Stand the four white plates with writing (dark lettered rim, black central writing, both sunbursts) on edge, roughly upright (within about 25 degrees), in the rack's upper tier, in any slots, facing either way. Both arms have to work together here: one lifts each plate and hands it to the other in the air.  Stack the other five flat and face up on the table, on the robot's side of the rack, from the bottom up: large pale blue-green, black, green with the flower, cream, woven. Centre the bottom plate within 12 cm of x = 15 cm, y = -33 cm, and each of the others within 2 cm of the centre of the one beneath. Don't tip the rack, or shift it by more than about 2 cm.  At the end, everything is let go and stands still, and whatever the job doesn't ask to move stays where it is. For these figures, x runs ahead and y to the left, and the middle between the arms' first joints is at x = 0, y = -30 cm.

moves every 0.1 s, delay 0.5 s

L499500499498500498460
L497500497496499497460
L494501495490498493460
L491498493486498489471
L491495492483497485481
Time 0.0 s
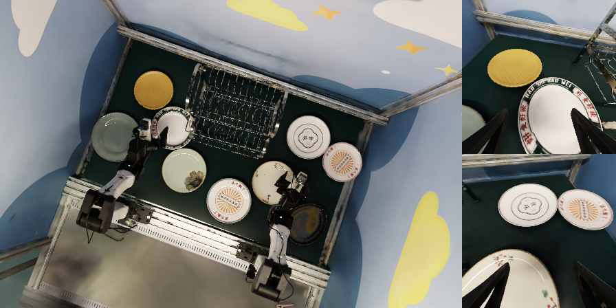C586 R569844251541563566586498449095 L418841308527549583596489475096

L493493491482498483494
L494496488480499482500
L494499486478499482500
L495499485477499481500
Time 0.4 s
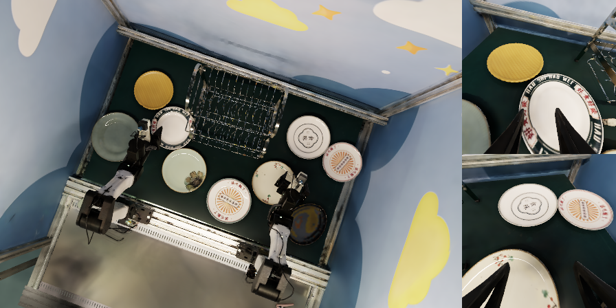C586 R569844251541563566586498449095 L415844306527555579596483479033

L497497484477499481500
L497496483478499481500
L497496482478500481500
L496496482478500481500
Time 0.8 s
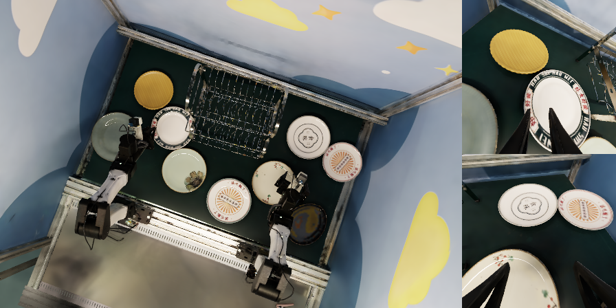C586 R569844251541563566586498449095 L411843304532563570593465488028

L496497482477500480500
L497499482476500480500
L498500480475500480500
L500500481477500481500
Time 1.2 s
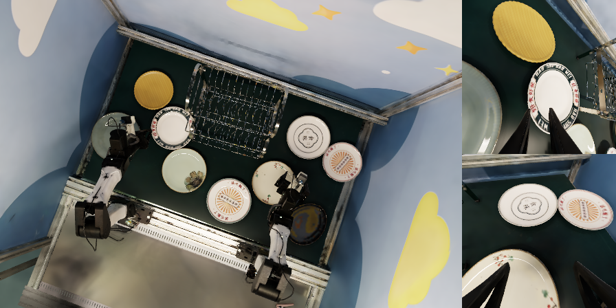C586 R569844251541563566586498449095 L407843301541571558586449501028

L501500482478500481500
L507503486483501485500
L511504491489501489500
L513503495493502492500
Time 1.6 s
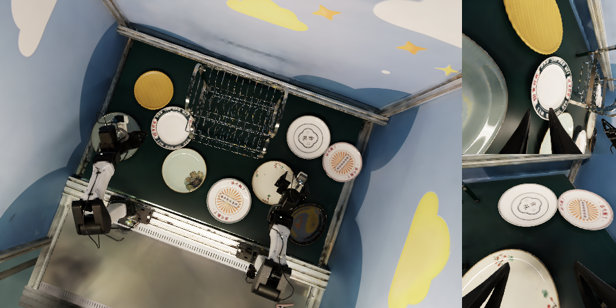C586 R569844251541563566586498449095 L403843298552573544576437516028

L512502498495501494500
L510501499496501495500
L510500501498501495500
L509500502499500496500
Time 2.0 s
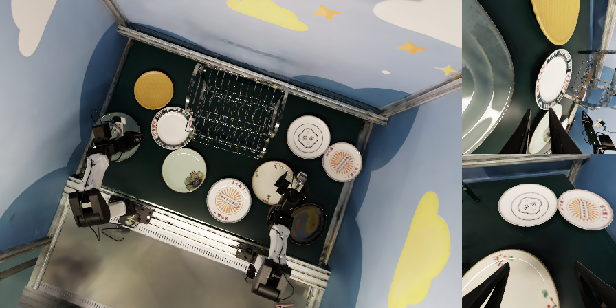C586 R569844251541563566586498449095 L403846295560573533567431529028

L510502503499501496500
L509502501499501497500
L507502499498501497500
L505500498499501497500
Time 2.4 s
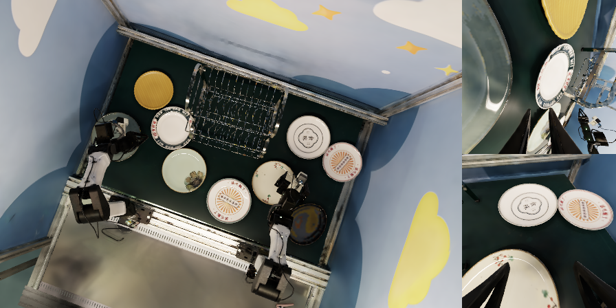C586 R569844251541563566586498449095 L405847295562572530565431532028

L504500497498501497500
L504501497498501497500
L504501496498501497500
L504501496498501497500
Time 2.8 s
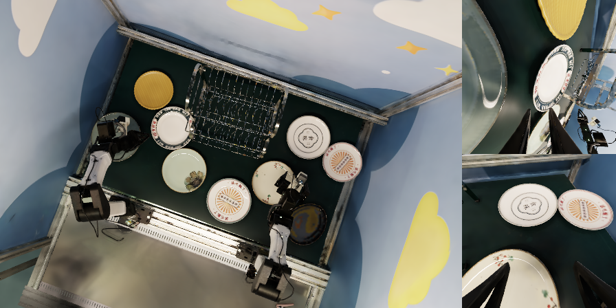C586 R569844251541563566586498449095 L406848296563572531565430531028

L504500496498501497500
L504500496498501497500
L504501496498501497500
L504501496498501497500
L504501495498501497500
L504501495498501497500
L504501495497501497500
L504501495497501497500
L504501495497501497500
L505501495497501497500
